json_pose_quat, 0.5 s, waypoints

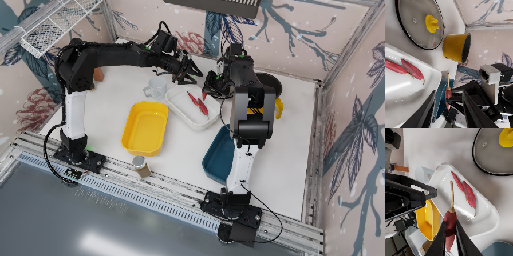R 378 -86 152, 12 61 -79, 22 -79 -58, 18. L 419 -34 168, 22 -83 -52, 16 -49 86, 46. Camera -252 -246 842, 53 18 -83, 33 -94 0
{"right": {"position": [0.378, -0.086, 0.152], "rotation": [0.314, -0.941, -0.086, -0.090], "gripper": 0.018}, "left": {"position": [0.419, -0.034, 0.168], "rotation": [0.488, 0.862, 0.123, 0.059], "gripper": 0.046}}

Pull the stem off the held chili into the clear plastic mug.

{"right": {"position": [0.377, -0.086, 0.152], "rotation": [0.313, -0.942, -0.086, -0.089], "gripper": 0.016}, "left": {"position": [0.428, -0.077, 0.140], "rotation": [0.487, 0.862, 0.126, 0.057]}}
